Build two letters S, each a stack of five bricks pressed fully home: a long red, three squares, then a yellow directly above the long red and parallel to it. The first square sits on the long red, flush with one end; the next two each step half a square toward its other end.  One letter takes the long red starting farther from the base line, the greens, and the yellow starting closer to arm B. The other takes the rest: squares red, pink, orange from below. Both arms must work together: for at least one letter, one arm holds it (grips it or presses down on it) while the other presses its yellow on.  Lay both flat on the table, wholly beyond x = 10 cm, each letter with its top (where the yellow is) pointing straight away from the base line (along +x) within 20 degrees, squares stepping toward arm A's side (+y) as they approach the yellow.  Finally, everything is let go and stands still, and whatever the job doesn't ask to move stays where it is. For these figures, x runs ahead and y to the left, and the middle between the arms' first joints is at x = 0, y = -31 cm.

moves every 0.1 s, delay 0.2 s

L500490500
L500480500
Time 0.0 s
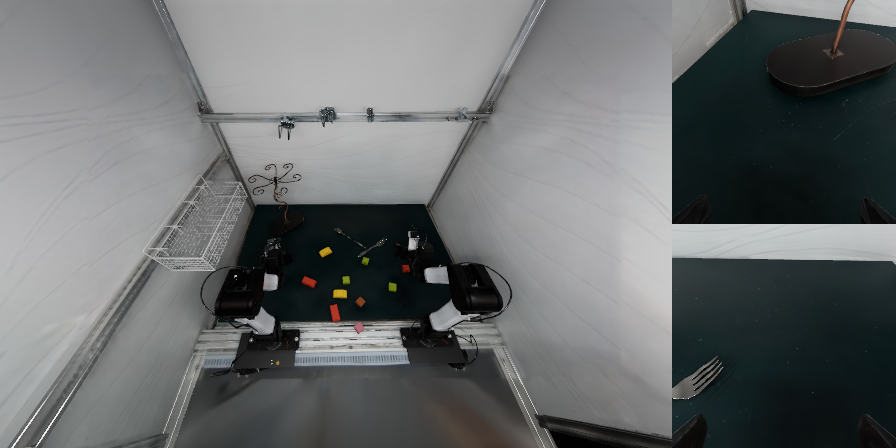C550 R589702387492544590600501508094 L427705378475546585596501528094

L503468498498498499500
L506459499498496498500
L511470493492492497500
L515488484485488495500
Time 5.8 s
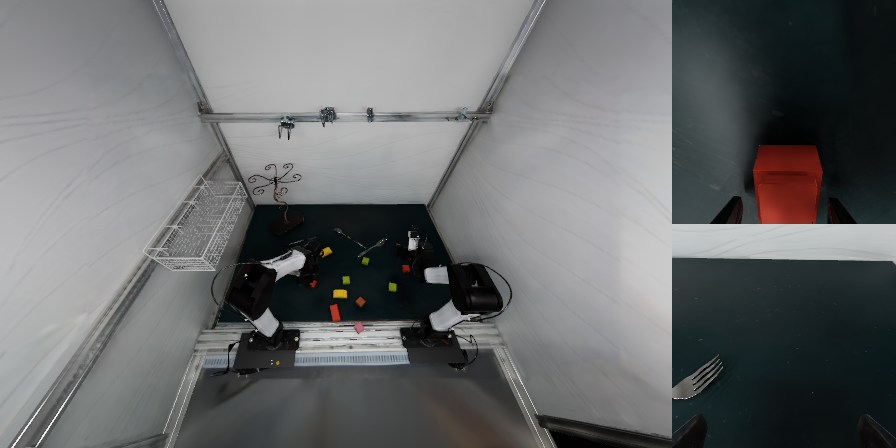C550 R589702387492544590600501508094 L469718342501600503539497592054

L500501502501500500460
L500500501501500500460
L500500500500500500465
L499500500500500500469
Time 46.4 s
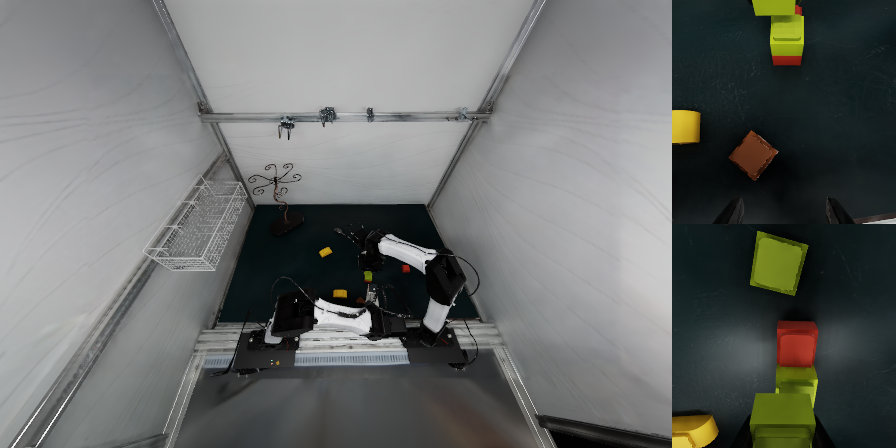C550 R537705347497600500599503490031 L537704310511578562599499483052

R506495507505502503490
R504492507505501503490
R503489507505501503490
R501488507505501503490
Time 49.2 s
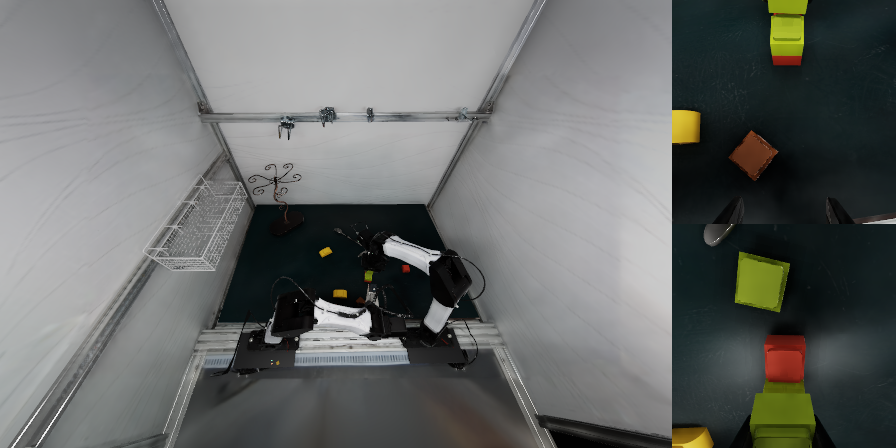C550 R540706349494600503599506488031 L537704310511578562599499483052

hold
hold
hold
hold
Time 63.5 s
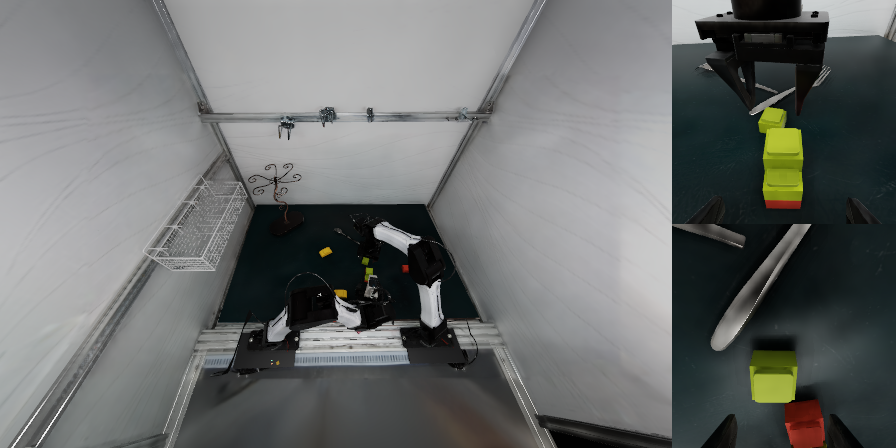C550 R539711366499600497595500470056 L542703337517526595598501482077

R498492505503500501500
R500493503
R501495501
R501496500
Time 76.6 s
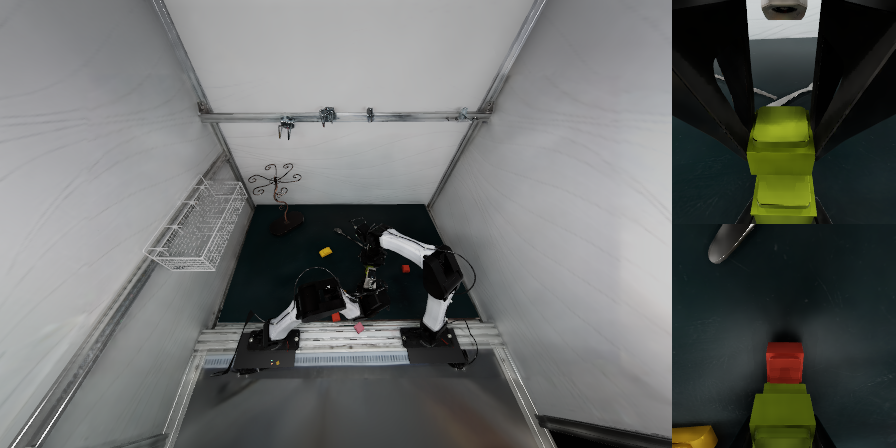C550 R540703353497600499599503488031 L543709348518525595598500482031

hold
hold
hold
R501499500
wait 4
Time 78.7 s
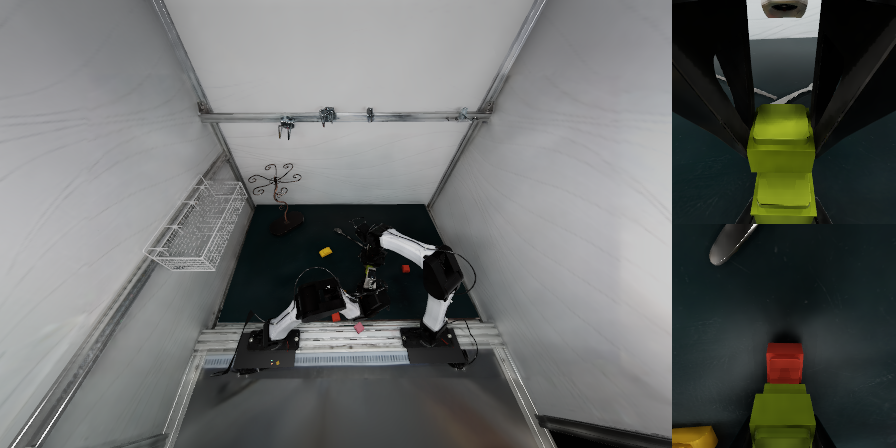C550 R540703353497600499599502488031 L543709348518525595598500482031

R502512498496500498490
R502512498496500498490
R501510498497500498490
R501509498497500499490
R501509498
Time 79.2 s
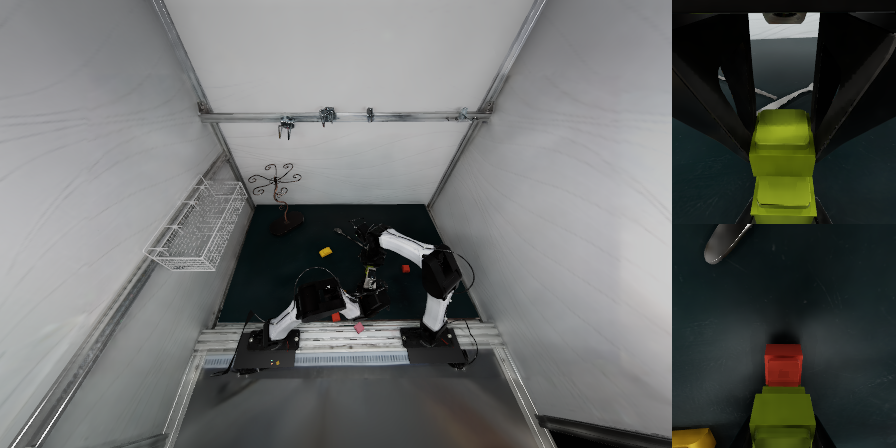C550 R540704353498600498599502488031 L543709348518525595598500482031

R501509497
R501506498
R501505498
R501504498
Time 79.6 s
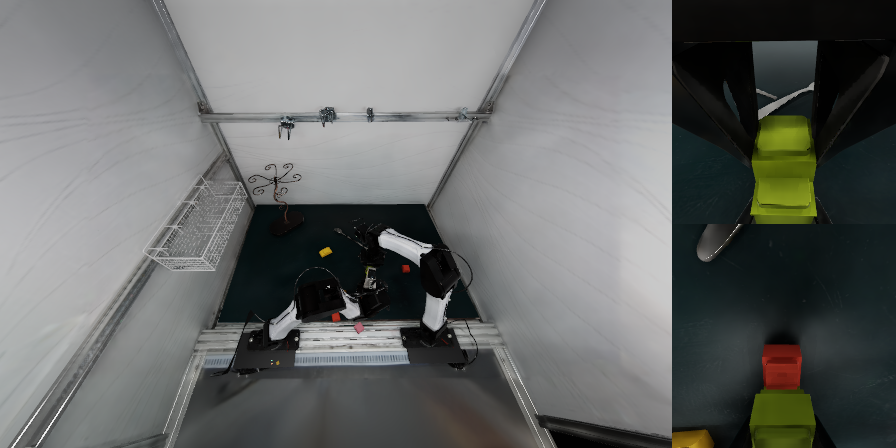C550 R540705353499600496599501487031 L543709348518525595598500482031

R501504498
R501504498
R501504498
R501504498
R501504498
R501504498
R501504498
R501504498
R501503499
R500502499
R500501500
R500500500500500500490
R500500500500500500525
R500500500500500500525
R500500500500500500523
R500495500
R499491501
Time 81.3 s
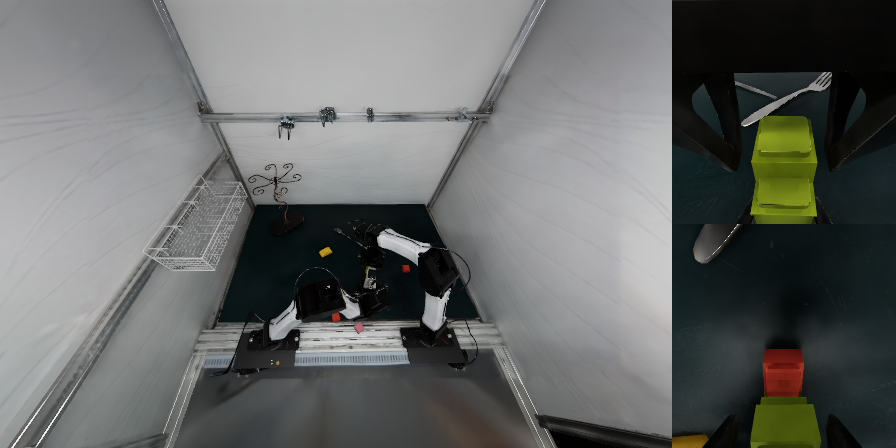C550 R540708353500600494599500487055 L543709348518525595598500482031

R499491501
R499491501
R499481501
R499471501
R499457501
R498449500502498501500
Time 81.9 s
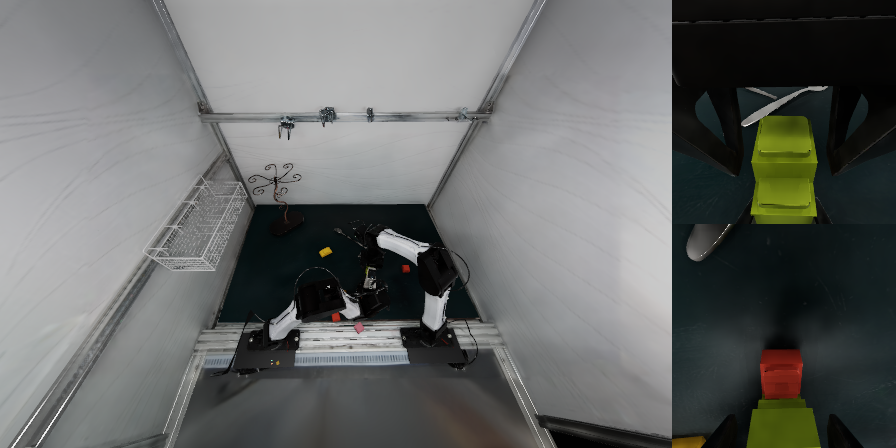C550 R540706353499600494599500487055 L543709348518525595598500482031

R497455496500494500500
R495464492499490499500
R491481489498483498500
R486493488498478498500
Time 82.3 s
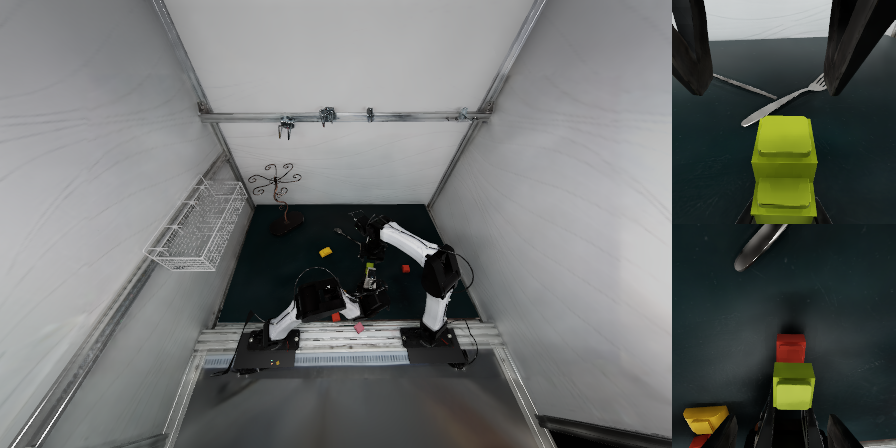C550 R538692355497600498599503490055 L543709348518525595598500482031

R481502489499474498500
R479507493499473498500
R477510496500472498500
R477512497500472498500
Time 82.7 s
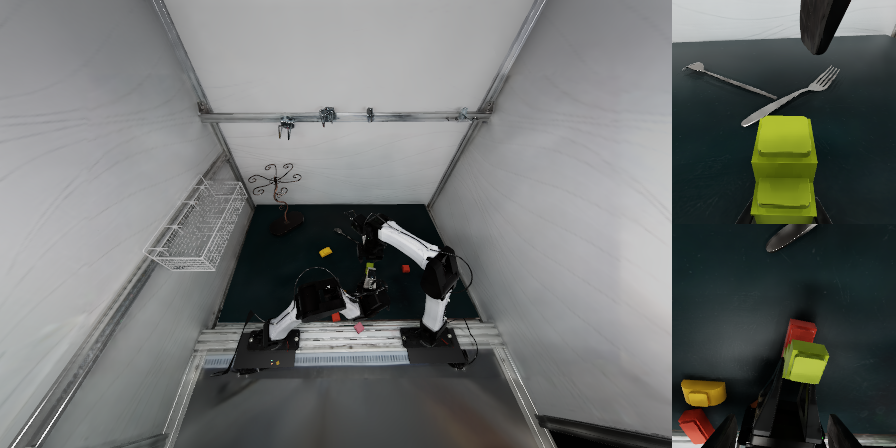C550 R534689352497600497599503510055 L543709348518525595598500482031

R477512498500471498500
R475510499501471499500
R474510500501471500500
R474511499501471500500
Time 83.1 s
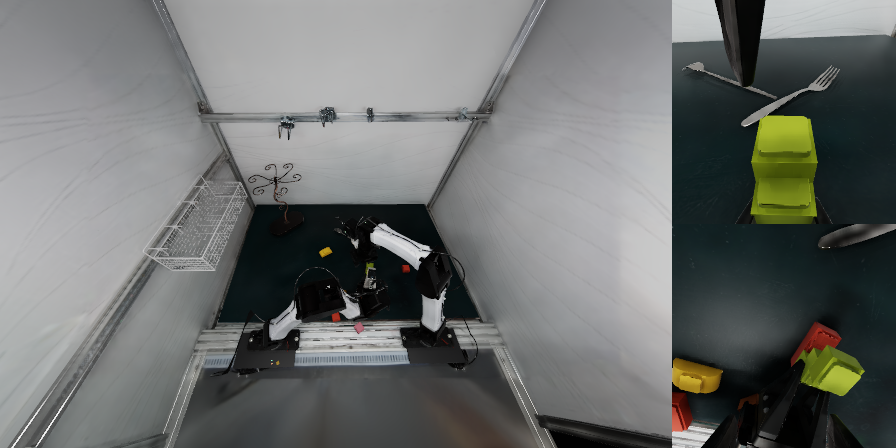C550 R528692350499600496593502536055 L543709348518525595598500482031

R474511499501471500500
R473512500501471500500
R473512499501471501500
R473512499501471501500
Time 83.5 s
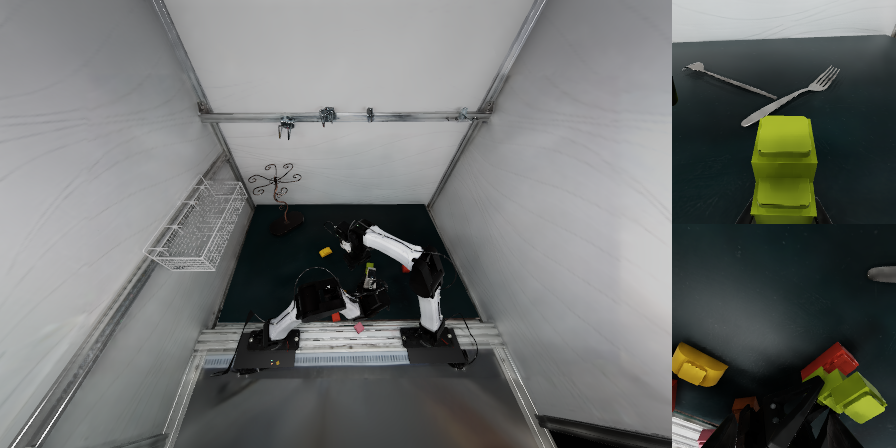C550 R522694348500600496580502560055 L543709348518525595598500482031

R474513495501471501500
R473514491501471501500
R474516483501471501500
R475519476501471501500
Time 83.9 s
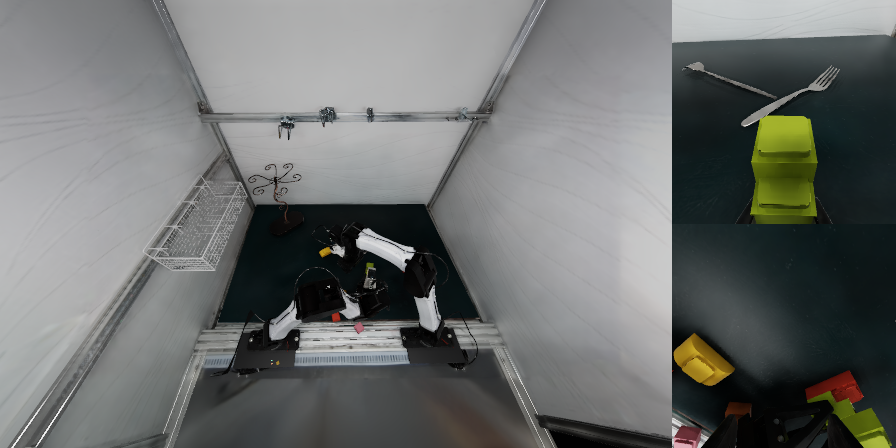C550 R514697346500600497557503582055 L543709348518525595598500482031

R477523470500471500500
R480523469500473500500
R484515478501480501500
R486511482501483502500
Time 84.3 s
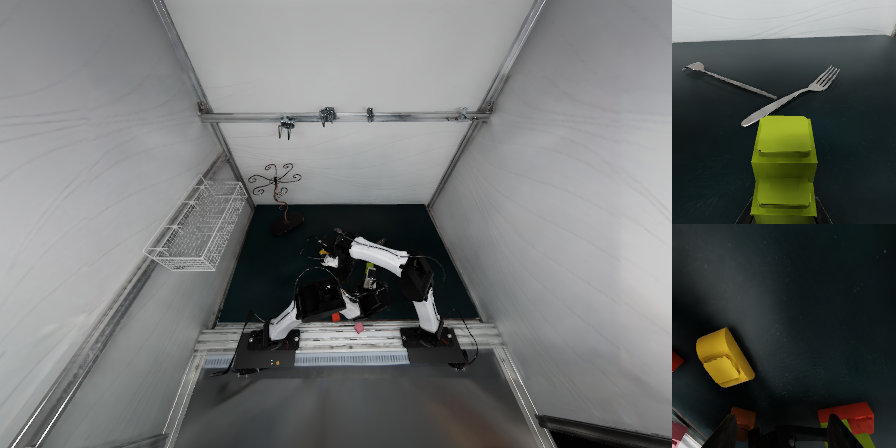C550 R509701339501600497535503594055 L543709348518525595598500482031

R487508485501486502500
R488507485501487502500
R489506485501488502500
R491505488500490502500
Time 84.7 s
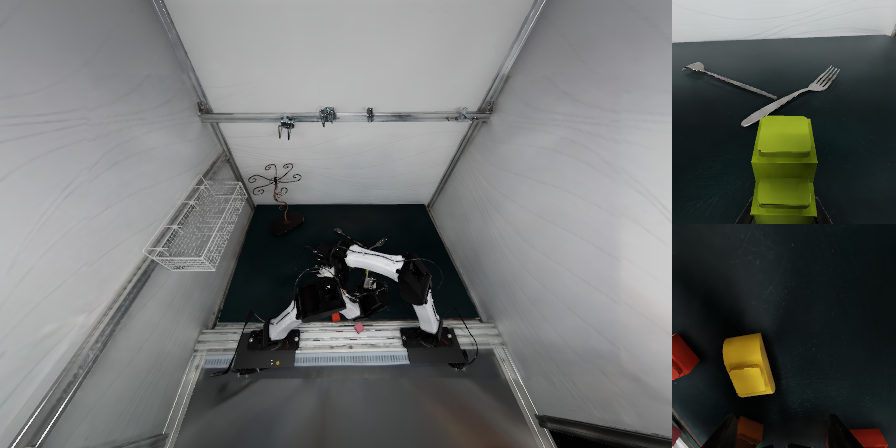C550 R506705333501600497518503598055 L543709348518525595598500482031

R493503490500492502500
R493502491500493502500
R493502489501493501500
R493502488501493501500
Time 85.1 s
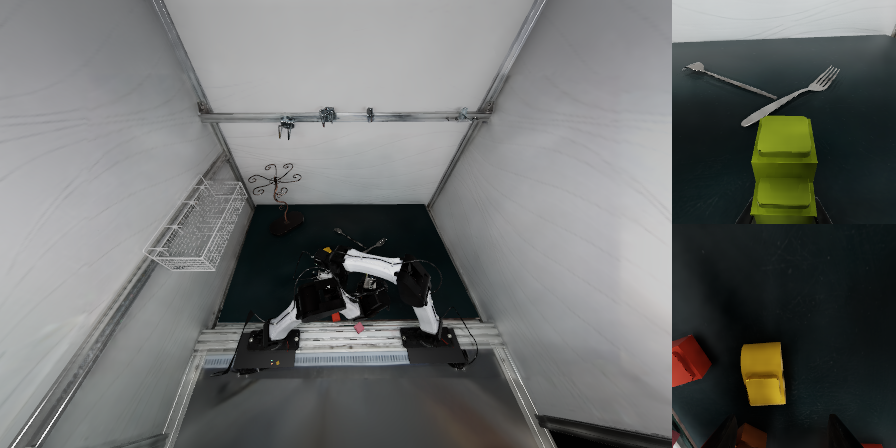C550 R504707330501600497509503600055 L543709348518525595598500482031

R493503489500493501500
R495502492500495501500
R496501495500497501500
R497500496
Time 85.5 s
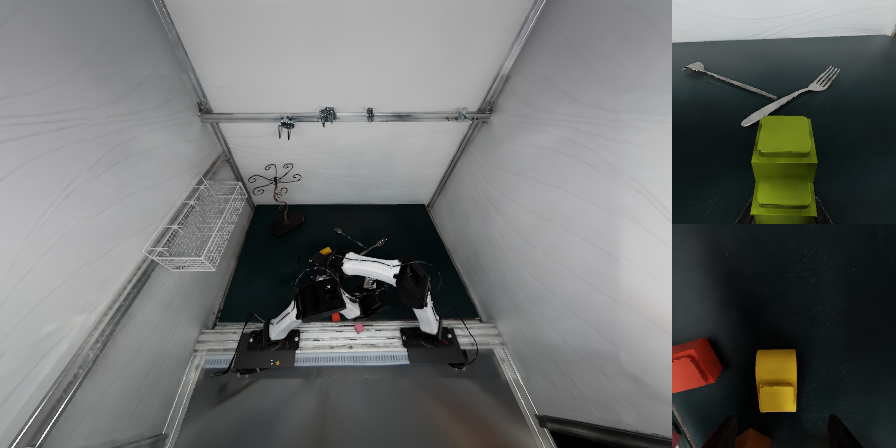C550 R503708327501600498503502600055 L543709348518525595598500482031

R498500496
R498500496
R498500496
R498501496
R498500497
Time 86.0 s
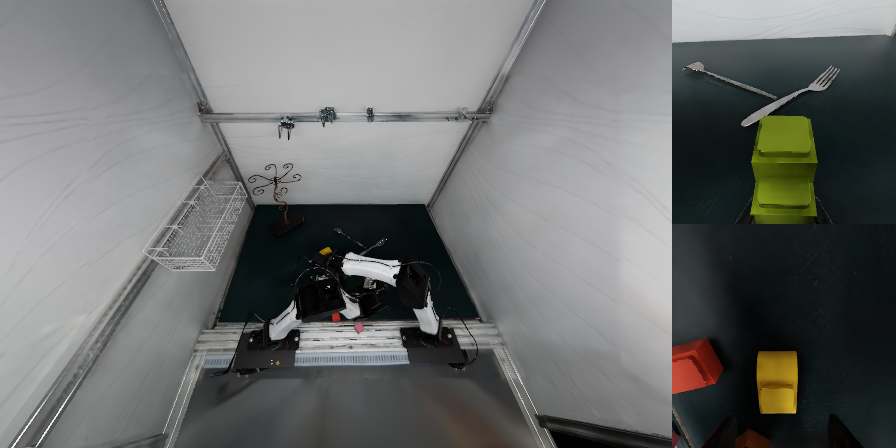C550 R502708327501600498502502600055 L543709348518525595598500482031

hold
hold
hold
hold
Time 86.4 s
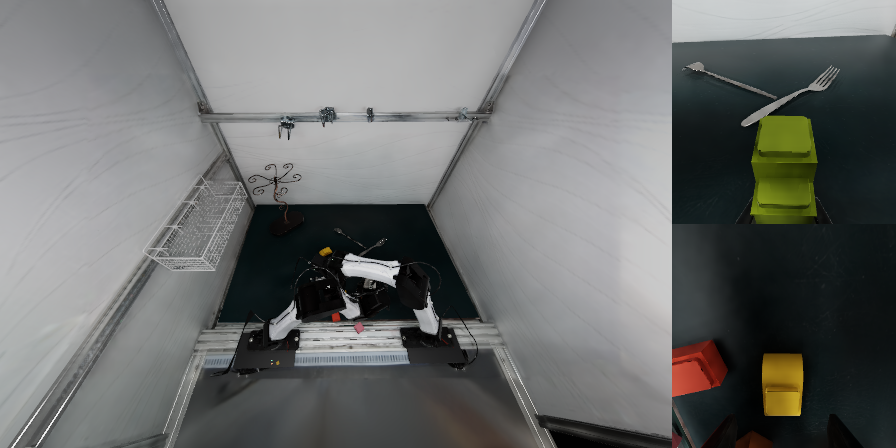C550 R502708326501600498501502600055 L543709348518525595598500482031

R500508500
R500517500
R501526500
R500530500
R498526501
R496522502
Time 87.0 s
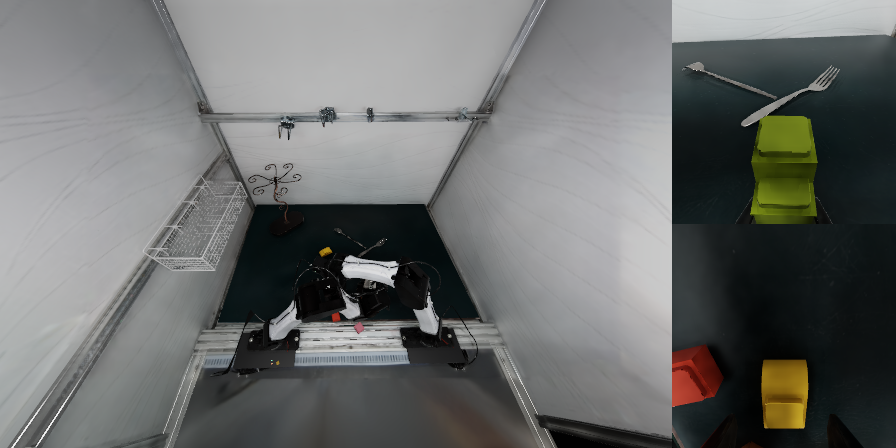C550 R503713326501600498501502600055 L543709348518525595598500482031

R496516502
R498514501
R501514500
R503514499499500497500
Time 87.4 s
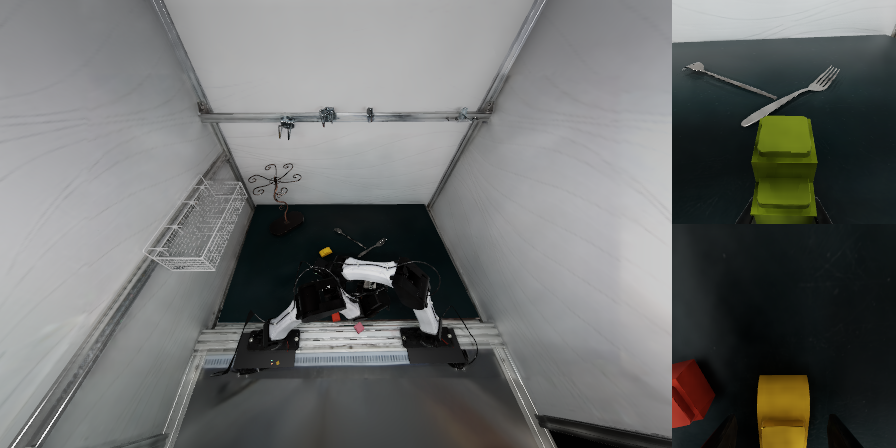C550 R502716326498600499501501600055 L543709348518525595598500482031

R503513499499500497500
R503513499498500497500
R503511499499500497500
R502507499
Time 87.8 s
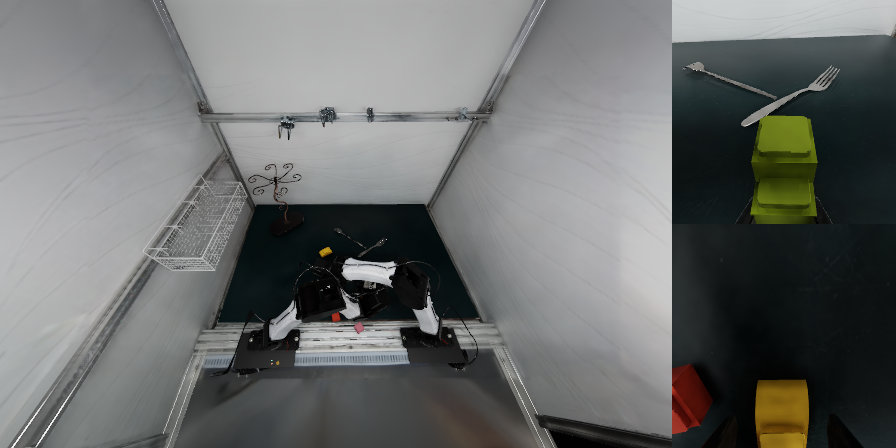C550 R502717326498600499501501600055 L543709348518525595598500482031

R501503500500500499460
R500500500500500500460
R500500500500500500462
R500500500500500500469
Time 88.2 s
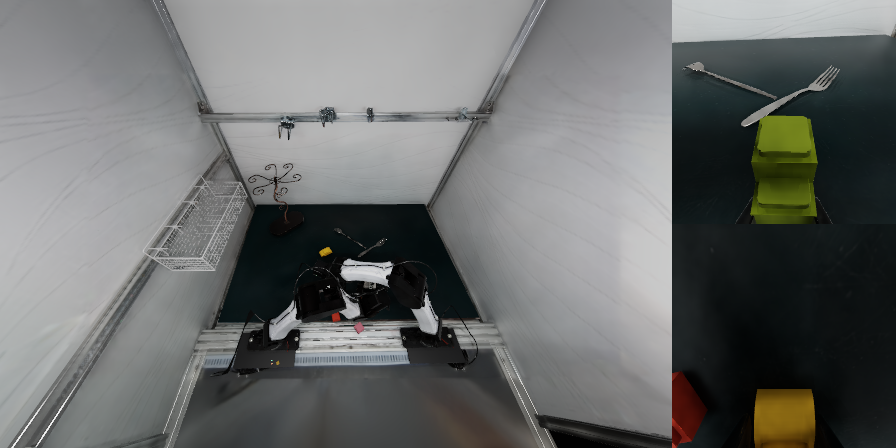C550 R502719326500600498501502600035 L543709348518525595598500482031

R500500500500500500469
R500500500500500500469
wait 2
R500490500
R500479500
R500464502
R499450504500502501490
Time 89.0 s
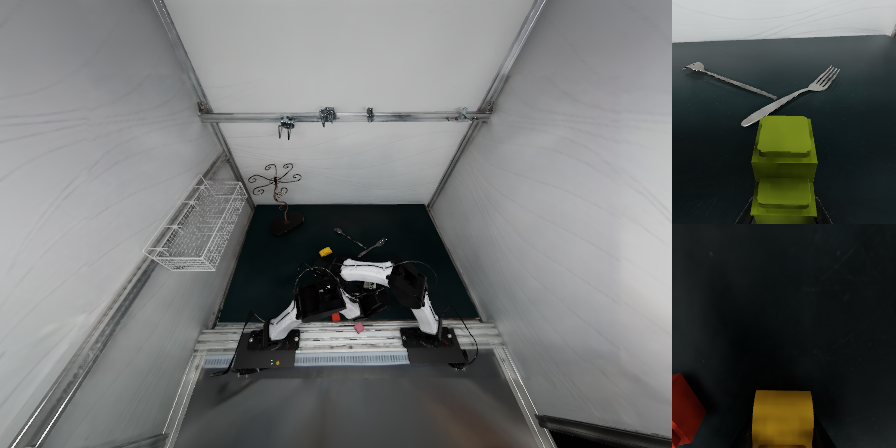C550 R503719326500600498501502600031 L543709348518525595598500482031

R501448511500508502490
R506451516500513501490
R511460522500520501490
R513467528499525501490
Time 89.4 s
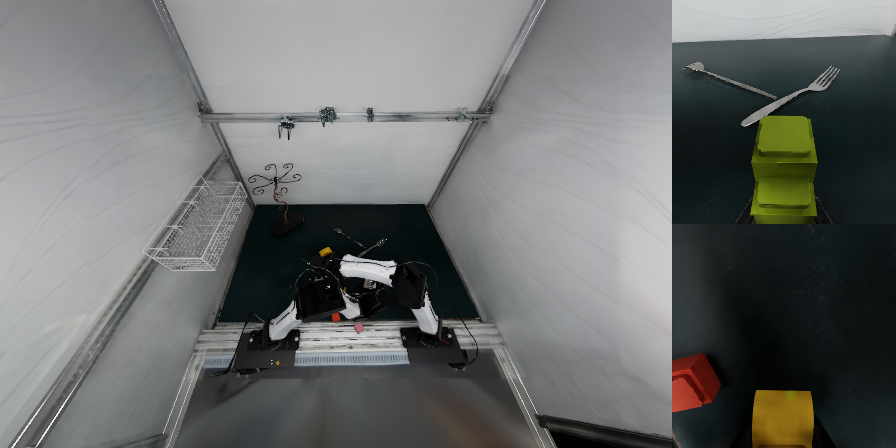C550 R501709328500600498503502600031 L543709348518525595598500482031

R514474531499529501490
R512477531499530501490
R510482530498530501490
R510487529498530500490
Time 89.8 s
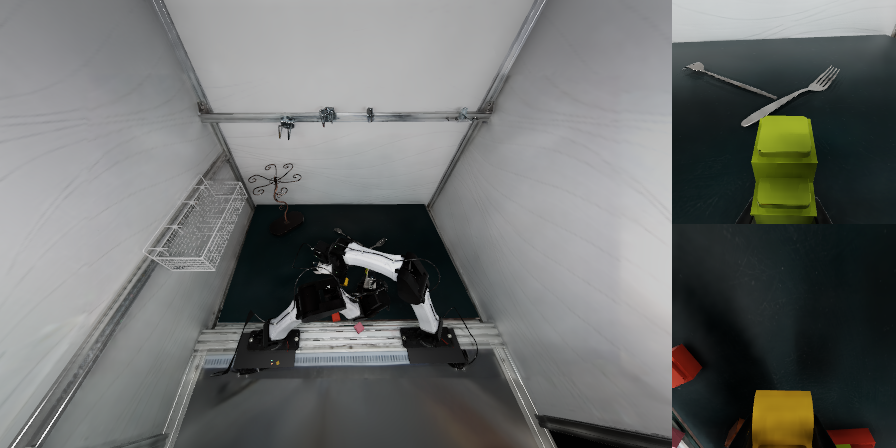C550 R504700338498600499528501596031 L543709348518525595598500482031

R513488528497530500490
R515487527497531501490
R522486524498531501490
R527486521498531501490
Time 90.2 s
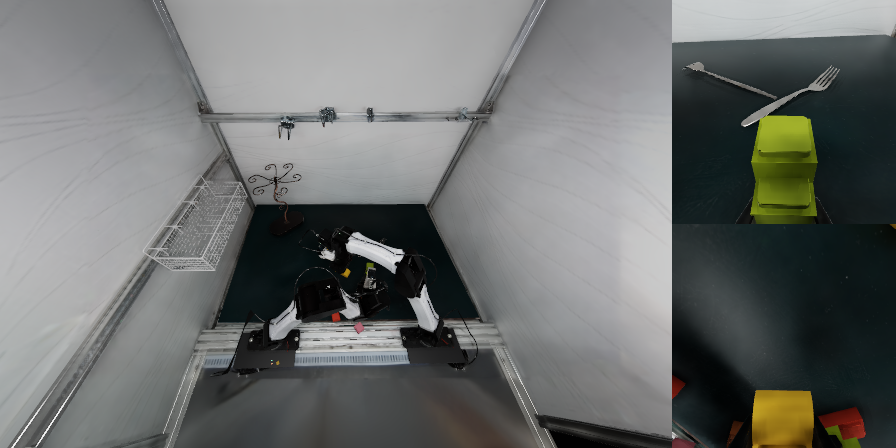C550 R507698349498600499553502585031 L543709348518525595598500482031

R532486517498530502490
R535483516499530502490
R538480514500530503490
R537474515502531504490
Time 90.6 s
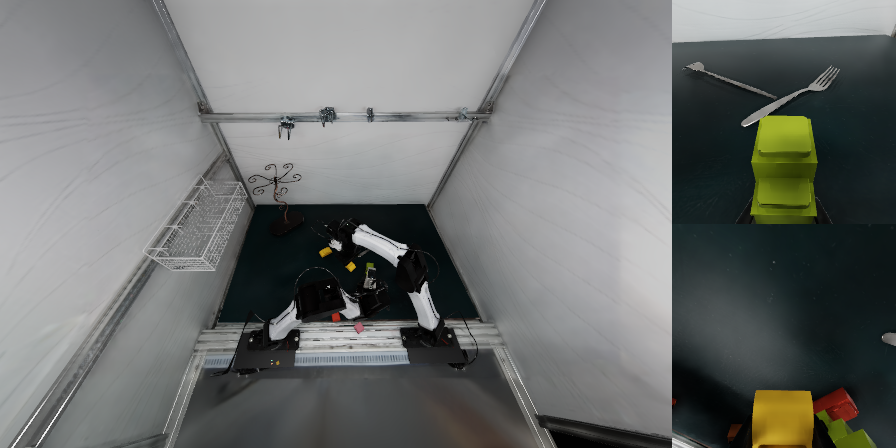C550 R514698355499600497573503569031 L543709348518525595598500482031

R536473515503531505490
R535474516504530505490
R536477516503530504490
R535478517503530504490
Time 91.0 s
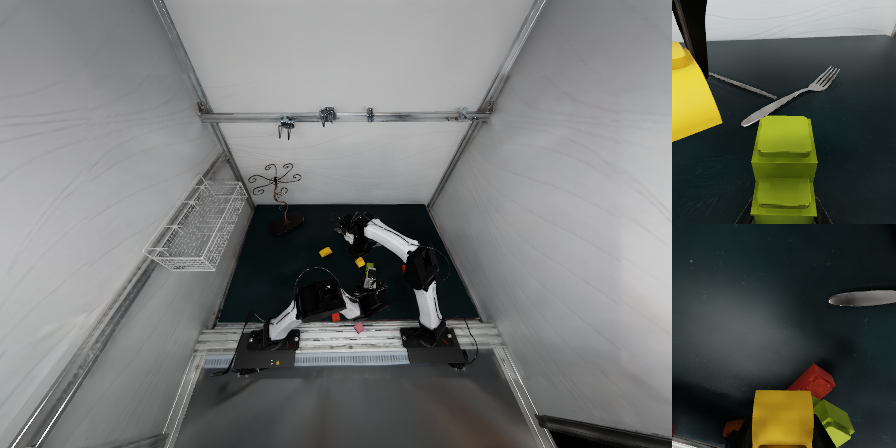C550 R527695360498600497589503545031 L543709348518525595598500482031

R531480509504530504490
R527482499504530503490
R516485485504526503490
R506488482505522504490
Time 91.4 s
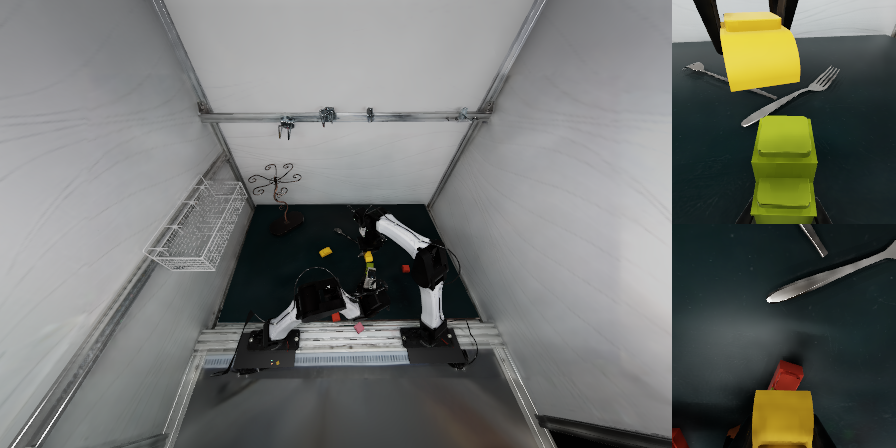C550 R538693365497600498598503518031 L543709348518525595598500482031

R500491482505518504490
R497492486505514504490
R496490493505511503490
R497491496505509503490
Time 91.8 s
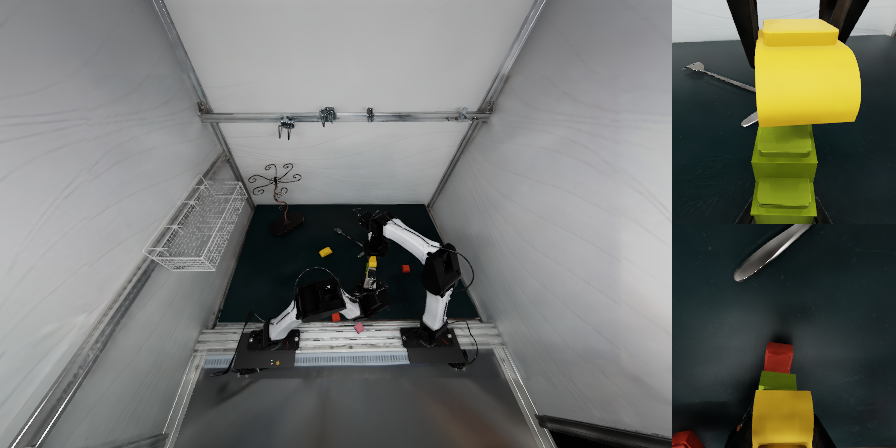C550 R542693358497600498600503499031 L543709348518525595598500482031

R497492497505507503490
R498493495505506503490
R498492494505506503490
R498492495505506503490
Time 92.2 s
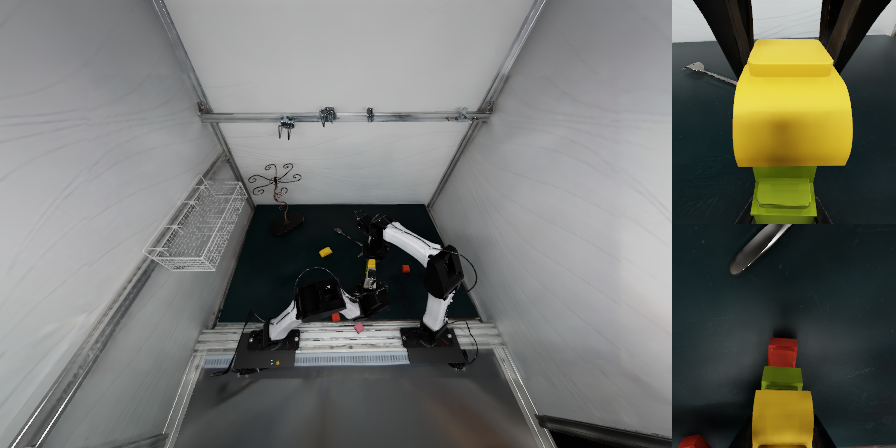C550 R541695356497600499600503493031 L543709348518525595598500482031

R497492496505506503490
R498491498505505503490
R498489500504504503490
R499488501504503502490
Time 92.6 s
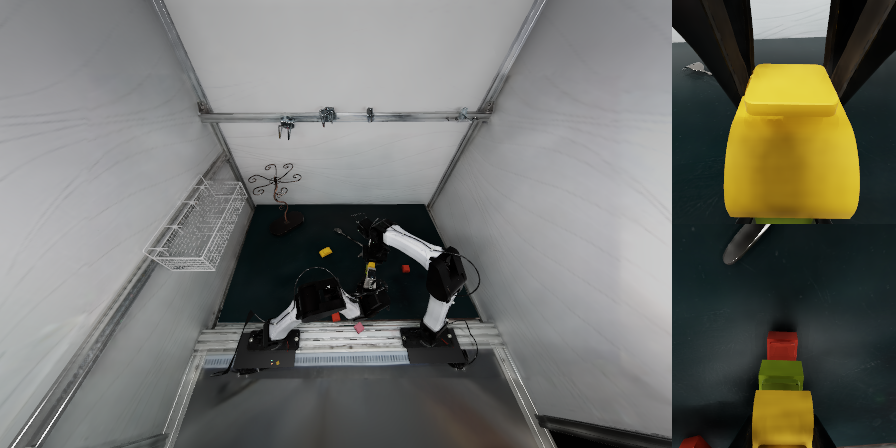C550 R541696353497600500599503489031 L543709348518525595598500482031

R499487502504502502490
R499487502504502502490
R499487502504502502490
R499488502504502502490
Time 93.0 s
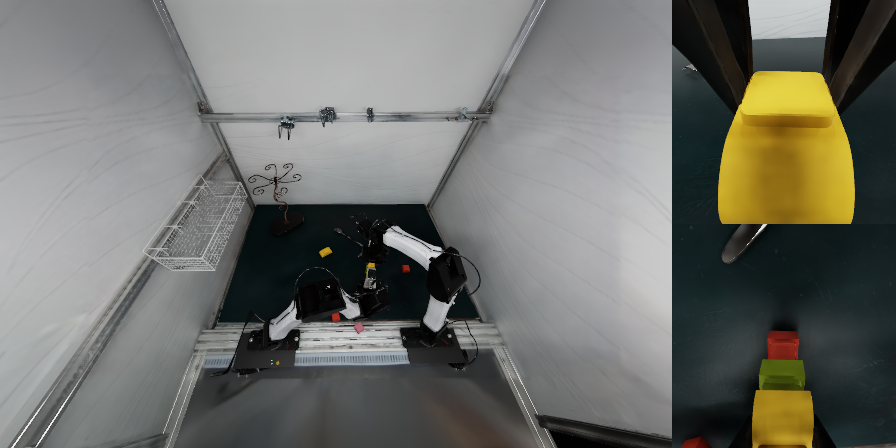C550 R540696353496600500599504488031 L543709348518525595598500482031

R500491502503501502490
R500495502
R500499502
hold
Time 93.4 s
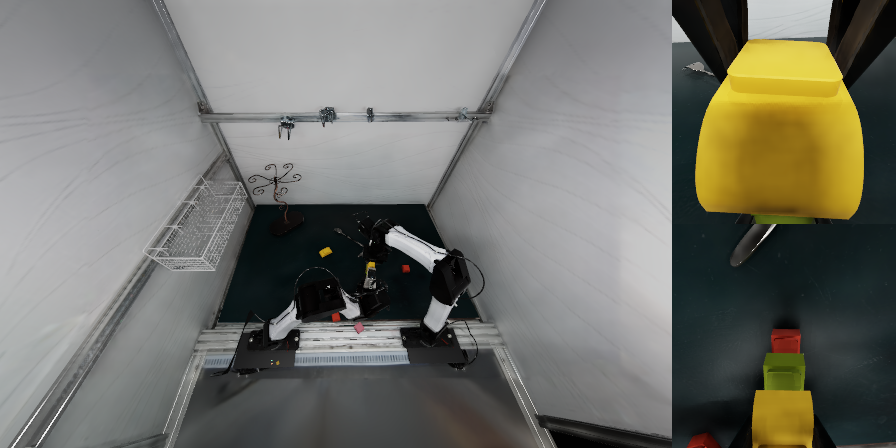C550 R540693353494600503599506487031 L543709348518525595598500482031

hold
R500504500
R499506499499500499490
R499509498
R500512498
R500514498
R501517497497500498490
